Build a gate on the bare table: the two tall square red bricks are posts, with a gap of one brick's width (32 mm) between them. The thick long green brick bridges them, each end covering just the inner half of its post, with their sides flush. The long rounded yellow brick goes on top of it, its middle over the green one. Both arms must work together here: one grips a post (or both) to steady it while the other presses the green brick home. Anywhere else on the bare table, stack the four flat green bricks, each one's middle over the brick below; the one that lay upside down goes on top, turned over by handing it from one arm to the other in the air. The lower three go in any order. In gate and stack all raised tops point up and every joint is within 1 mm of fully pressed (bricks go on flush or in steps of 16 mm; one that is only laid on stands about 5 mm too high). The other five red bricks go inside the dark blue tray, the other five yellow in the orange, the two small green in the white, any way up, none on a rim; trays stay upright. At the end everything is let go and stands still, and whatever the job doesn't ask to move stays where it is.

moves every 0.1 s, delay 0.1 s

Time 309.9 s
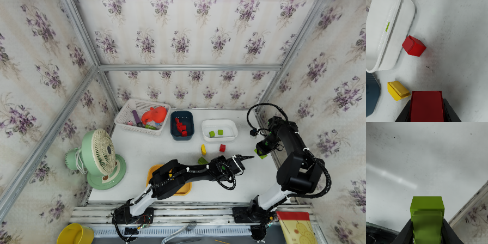C550 R614693354501600500589499546031 L559704349521567571552554434031

L519510523509481470490
L518511522509482470490
L515512522508482470490
L513513521508482470490
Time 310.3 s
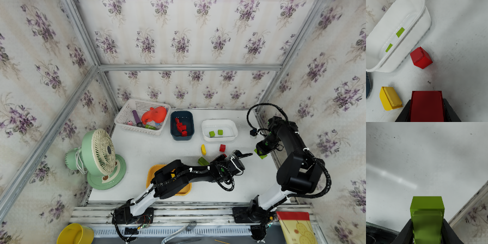C550 R614693354501600500589499546031 L563704354524557579573543447031

L511513520508483469490
L509514519508483469490
L507514517508484468490
L505514517508484468490
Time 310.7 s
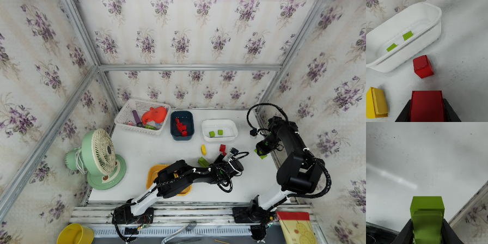C550 R614693354501600500589499546031 L565707358525546585588525460031

L503515514507487472490
L503514512505489477490
L502514509504491481490
L501514507504493484490
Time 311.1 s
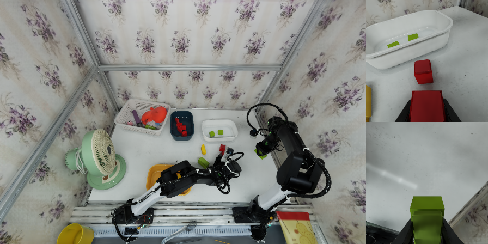C550 R614693354501600500589500546031 L565709361525538589595509469031

L500516506503494488490
L499520505503495491490
L500518504502496494490
L499516503502497495490
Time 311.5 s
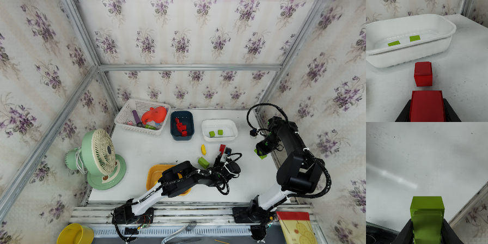C550 R614693354501600500589500546031 L565710361525535590596502472031

L499514503501498496490
L499513503501498496490
L499514503501498496490
L499513503501498496490
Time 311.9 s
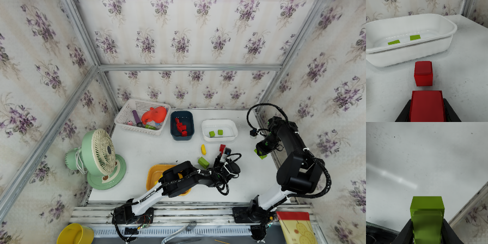C550 R614693354501600500589500546031 L565710362525534591596501473031

L499513502501498497490
L499509501
L500502501
L501497501
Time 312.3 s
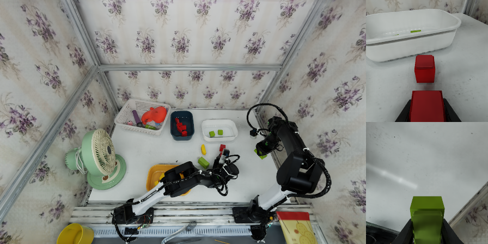C550 R614693354501600500589500546031 L565715362524533591597500474031

L501496501
L501498500
hold
hold
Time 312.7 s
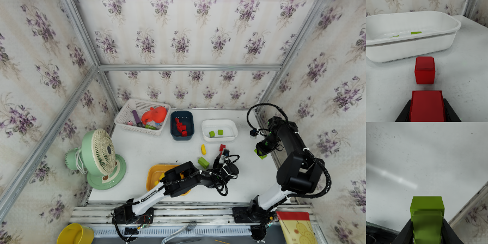C550 R614693354501600500589500546031 L565714362524532591597498475031

L499501501
L497503502
L497503502
L497504501
L499503500
L500503499
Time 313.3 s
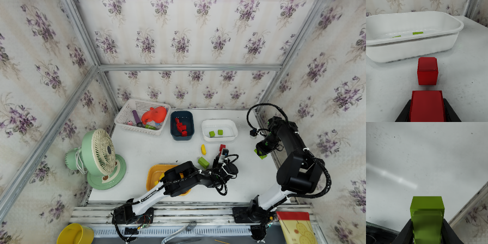C550 R614693354500600500589500546031 L564714363524532592597498475031

L500503499
L500504499
L500504499
L500503499
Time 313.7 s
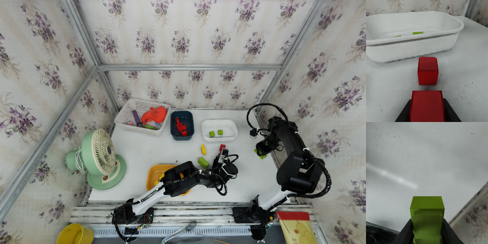C550 R614693354500600500589500546031 L564714363524532592597498475031

L501503499
L501502499
L501502500
hold
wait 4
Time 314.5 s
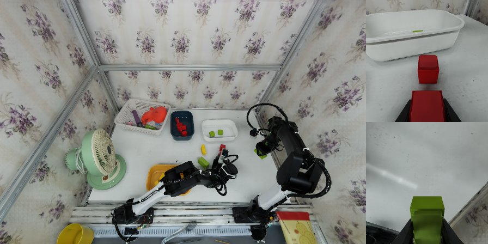C550 R614693354500600500589500546031 L564715363524532591597499475031

hold
L501500500
L501502500
L500503500
L501503500
L501501500
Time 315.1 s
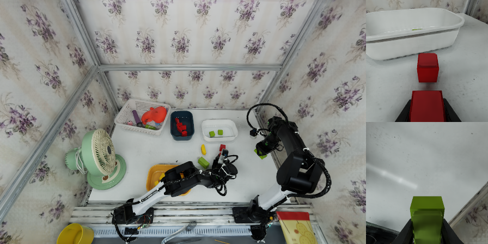C550 R614693354500600500589500546031 L564716363524533591597499475031

L501501500
hold
hold
L501500500
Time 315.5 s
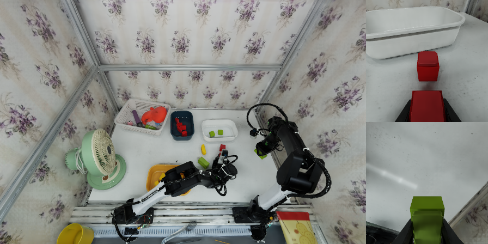C550 R614693354500600500589500546031 L564717363524533591597499475031

L501500500
L501501500
hold
L500502500
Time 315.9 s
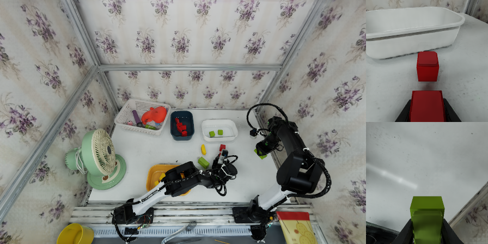C550 R614693354500600500589500546031 L564717363524532591597498475031

hold
L500502500
L500502500
L500502500
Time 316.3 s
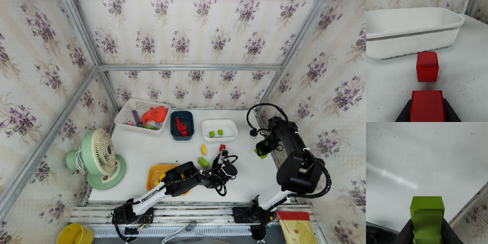C550 R614693354500600500589500546031 L564717363525532591597498475031

L500502500
L500502500
L500502500
L500502500
L500502500
L499502499
L499502499
L499502499
L499502499
L499502499
R496501502500502500490 L499502499
R492502504500504500490 L499502499
R479505510500510500490 L499502500
R469508514500515500490 L499502499
R463511518500520501490
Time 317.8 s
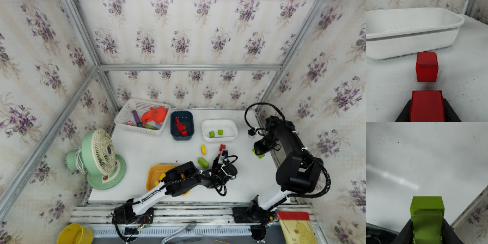C550 R608693356501600500591499542031 L564717363525532591597498475031

R462514520499523501490
R468515520499524501490
R467513523500524500490 L499502500
R466509526502525500490
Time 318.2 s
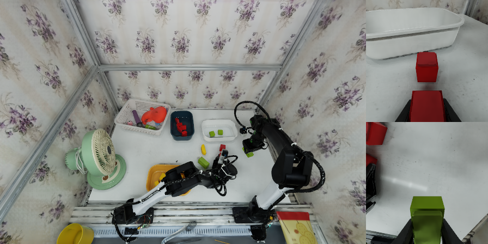C550 R596697359500600497597501525031 L564717363525532591597498475031

R468507527503524500490
R466509526503524500490
R466510526502525500490
R467510525502524500490
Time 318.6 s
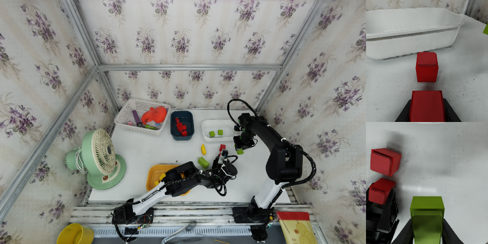C550 R584699365500600498600500506031 L564717363525532591597498475031

R467510524502523500490
R471510520502521500490
R475509518502519499490
R479508516502517499490
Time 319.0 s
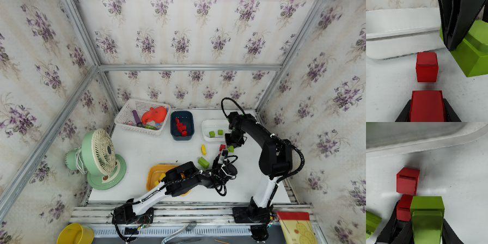C550 R574702369500600498599500488031 L564717363525532591597498475031

R487506514502513499490
R492507509502509499490
R494507504501507499490
R494508502501505499490
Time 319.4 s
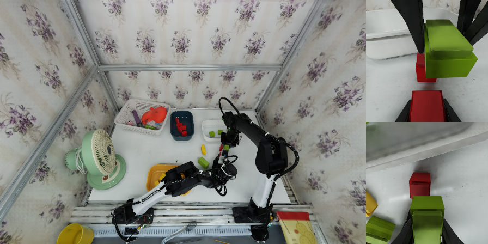C550 R570703371500600499598500478031 L564717363525532591597498475031

R494509499501504499490
R495509498500504499490
R497506500501503499490
R498504501502502499490
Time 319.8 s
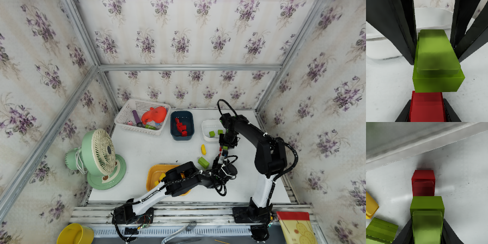C550 R567705369500600497597499475031 L564717363525532591597498475031

R499504499
R500502500
R500499503503501500490
R500496505504501500490
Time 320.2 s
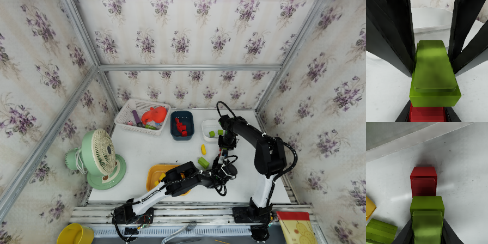C550 R567707367501600496597498475031 L564717363525532591597498475031

R501496505504501500490
R501496504503501500490
R501496505503500500490
R501497504
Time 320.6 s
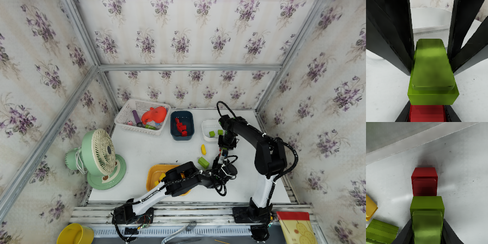C550 R567706368500600497597499474031 L564717363525532591597498475031

R501498503
R501499502
hold
hold
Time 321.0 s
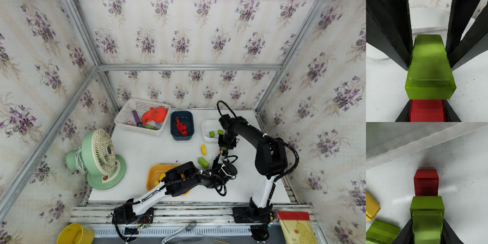C550 R567706369500600499597500474031 L564717363525532591597498475031

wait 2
R500502499
R498503499500501499490
R498504499
R499503500
R499503500
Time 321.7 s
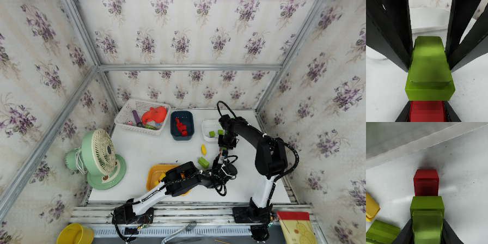C550 R566707368500600499596500474031 L564717363525532591597498475031

R499502500
hold
R499502499
hold
hold
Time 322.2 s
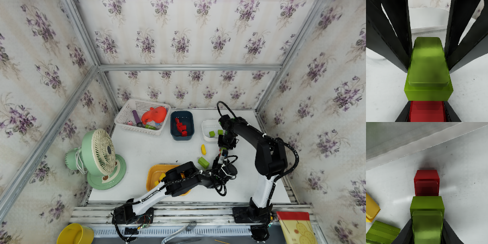C550 R566707368500600499596500474031 L564717363525532591597498475031

hold
hold
hold
hold
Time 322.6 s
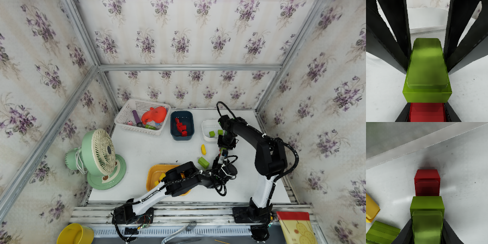C550 R566707368501600500596499473031 L564717363525532591597498475031

hold
R500502500
R500503500
R500504500
R500504500
R500504500
R500504500
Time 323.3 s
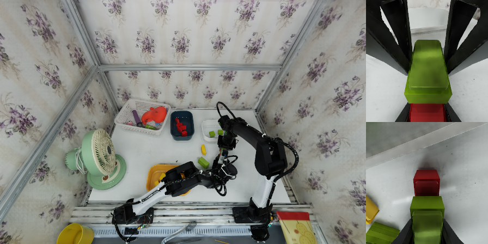C550 R566708368501600500596499473031 L564717363525532591597498475031

R500504500
R500504500
R500504500
R500504500
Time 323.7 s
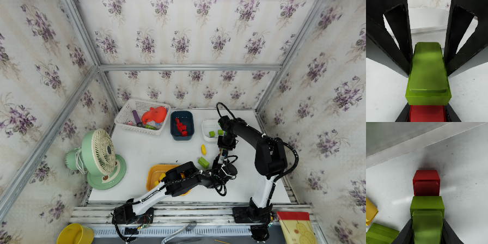C550 R566708368501600500596499473031 L564717363525532591597498475031

R500503501
R500503501
R500503501
R500504500
R500503500
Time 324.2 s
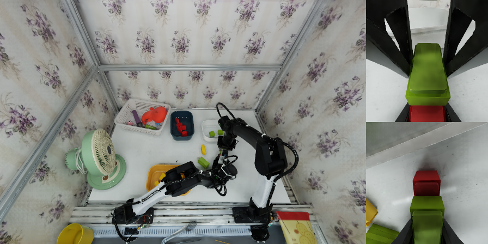C550 R566709368501600500596499473031 L564717363525532591597498475031

R500503500
R500503499
R500503500
R500503500
R500503499
R500503499
R500503499
R500502500
hold
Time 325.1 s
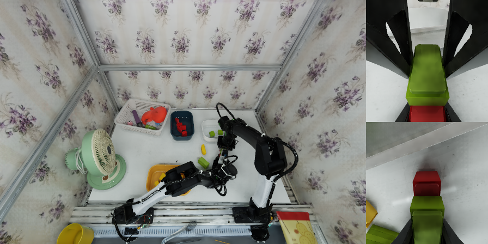C550 R566709368501600500596499473031 L564717363525532591597498475031

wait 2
R500502498498499500490
R501504497
R501508496497500499490
R501511495496500499490
R502513494495500499490
R502514493495499499490
R502512494496500499490
R502512493496500499490
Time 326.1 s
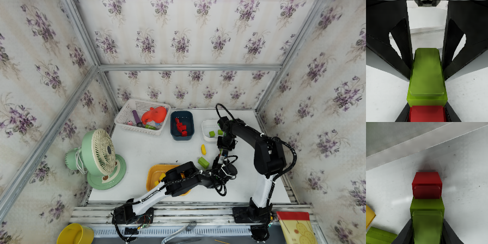C550 R566710368501600499596499473031 L564717363525532591597498475031

R502512493496500499490
R502512492495500499490
R502512493496500499490
R502512493496500499490
R502512492496500499490
R502512493496500499490
R502512493496499499490
R502512493496499499490
R501508495497500500490
R501504497499500500490
R500502498
R500500499500500500490
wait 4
R500500499500499500527 L500500500500500500528
R500500499500499500527 L500500500500500500528
R500500499500500500524 L500499500500500500524
L505492501
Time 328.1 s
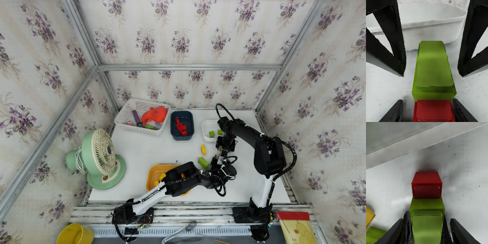C550 R566711368501600498596498473057 L563719363523533591597500476058

L505492500
L505492500
R500495500 L504489499
R500490500 L504487496
R501476500 L503478490
R503462501 L501469484
R516462498 L499458483
R531468492 L500447483500500498500
